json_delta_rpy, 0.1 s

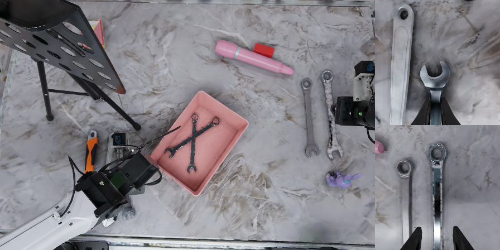R 387 -391 68, 41 0 -91, 0 -100 -1, 38. L 208 170 14, 31 11 -94, 12 -99 -8, 15. Camera 149 0 755, 26 2 -97, 3 -100 -1

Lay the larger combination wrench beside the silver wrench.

{"left": {"rotation": {"roll": 0.2, "pitch": 0.1, "yaw": 0.0}, "grip": 0.00}}
